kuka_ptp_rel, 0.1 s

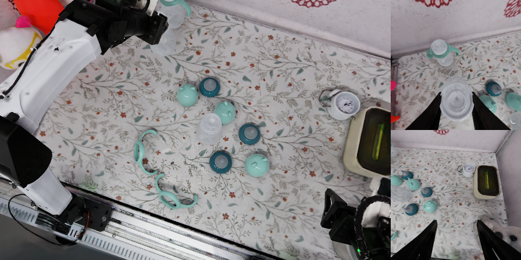R joints -5 46 52 -54 -7 -7, 236 -302 231, 69 6 -72, 10 -100 0, 71. L joints -7 113 100 -37 4 5, 524 228 199, 64 -14 -75, -23 -97 -1, 48. Camera 156 7 762, 22 6 -97, 31 -95 1

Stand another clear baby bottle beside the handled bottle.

R: GRIP(72.1)
L: PTP_REL {A1 0.17, A2 2.76, A3 2.45, A4 0.58, A5 -0.48, A6 -0.74}
L: GRIP(3.5)
